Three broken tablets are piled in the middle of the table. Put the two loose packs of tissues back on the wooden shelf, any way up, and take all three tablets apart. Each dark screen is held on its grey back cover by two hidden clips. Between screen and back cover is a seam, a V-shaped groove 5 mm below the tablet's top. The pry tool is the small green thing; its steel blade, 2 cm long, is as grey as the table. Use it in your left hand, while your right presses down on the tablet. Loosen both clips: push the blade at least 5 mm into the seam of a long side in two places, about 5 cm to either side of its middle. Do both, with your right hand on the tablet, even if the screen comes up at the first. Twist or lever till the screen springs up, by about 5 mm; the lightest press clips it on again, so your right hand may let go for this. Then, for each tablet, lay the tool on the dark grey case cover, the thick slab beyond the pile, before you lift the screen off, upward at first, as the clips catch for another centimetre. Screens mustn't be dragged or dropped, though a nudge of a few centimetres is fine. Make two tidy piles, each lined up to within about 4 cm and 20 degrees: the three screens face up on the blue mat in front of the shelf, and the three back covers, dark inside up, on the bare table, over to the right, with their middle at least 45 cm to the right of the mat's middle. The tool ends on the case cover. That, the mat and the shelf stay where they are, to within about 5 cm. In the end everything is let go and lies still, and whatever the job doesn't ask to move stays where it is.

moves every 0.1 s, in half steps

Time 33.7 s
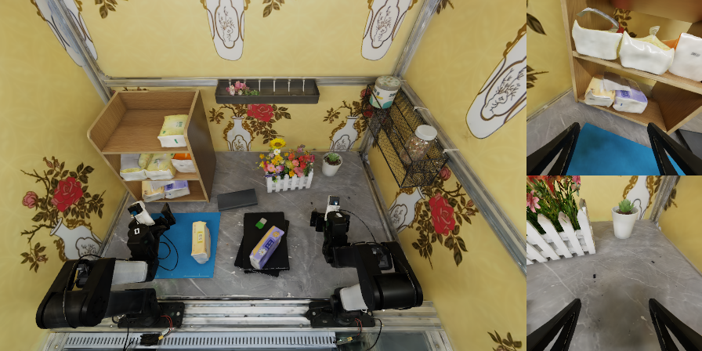C550 R562704375512544589599499487089 L395689371477516596594480526089

L523492483
L548484467
L562480452
L555494443493492500500
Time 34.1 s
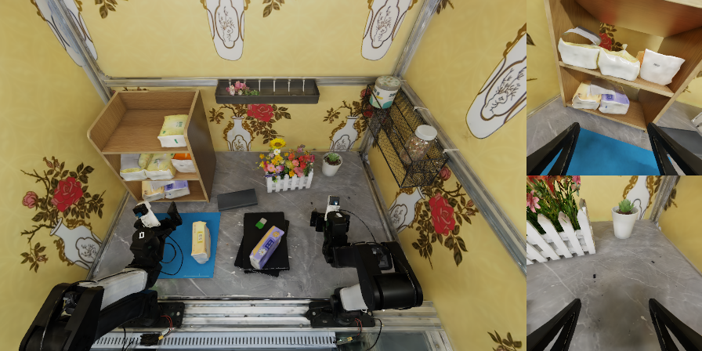C550 R562704375512544589599499487089 L406681367483509598596478518089

L543516441484486502500
L538532440480484503500
L535538440475482506500
L532536439473482510500
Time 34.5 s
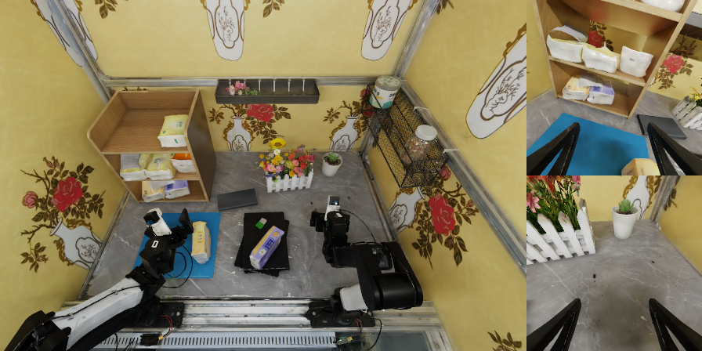C550 R562704375512544589599499487089 L418680359487511598596477516089

L524526448475482511500
L522522449471484514500
L525526447463488517500
L517524455467490516500
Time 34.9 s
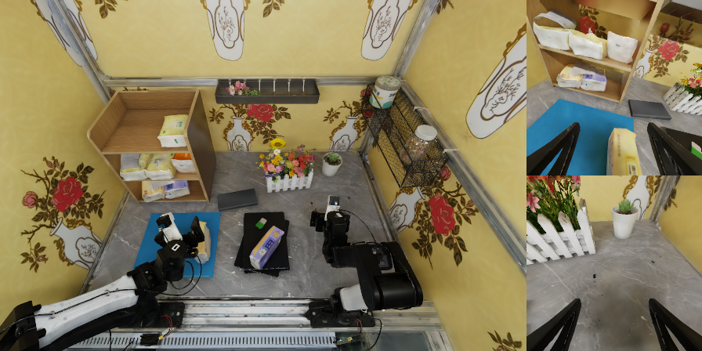C550 R562704375512544589599499487089 L431680351490524597597480515089

L511534455465490520500
L503544453465490523500
L513538453467494522500
L495524466479492515500
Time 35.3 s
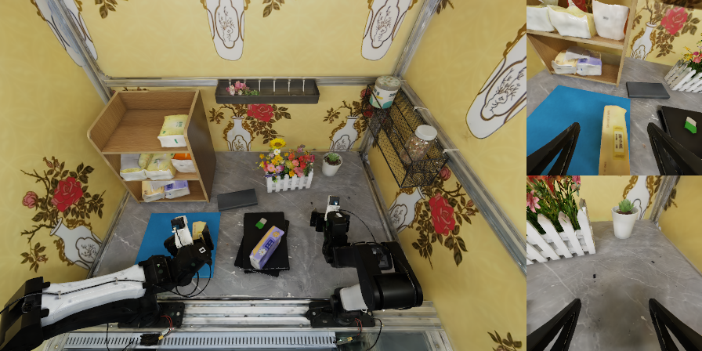C550 R562704375512544589599499487089 L438685346489540591598490516089

L486520471483492515500
L488514474487494512500
L499508476487498512500
L500506480488498511500
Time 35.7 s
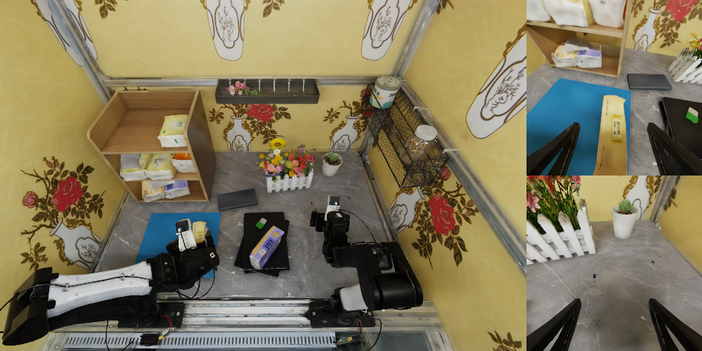C550 R562704375512544589599499487089 L440687342488546588598493517089

L499508481488498511500
L497510482488498511500
L497508482488500511500
L497506482488500511500
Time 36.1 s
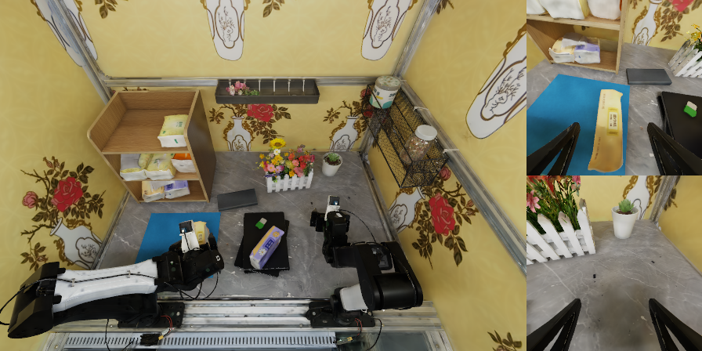C550 R562704375512544589599499487089 L442688340488550586598495517089

L497506485491500512500
L492504489494500512500
L486502491495498511500
L485500493497498510500
